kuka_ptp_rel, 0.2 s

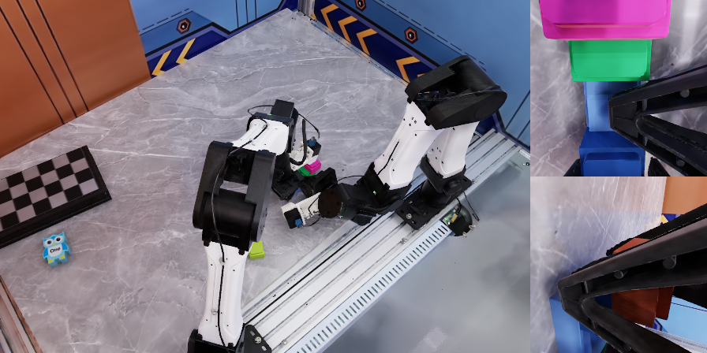R joints 73 100 21 31 59 -46, 218 -84 41, 93 8 -37, 37 4 93, 0. L joints -54 118 84 -49 6 35, 228 -35 33, -1 -16 -99, -100 -2 1, 44. Camera -190 347 892, 45 -36 -82, -63 -78 0

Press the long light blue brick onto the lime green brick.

R: PTP_REL {A1 2.87, A2 -5.79, A3 0.68, A4 -14.90, A5 1.27, A6 6.03}
L: PTP_REL {A1 0.04, A2 0.03, A3 -0.16, A4 0.20, A5 0.03, A6 0.04}
L: GRIP(45.0)
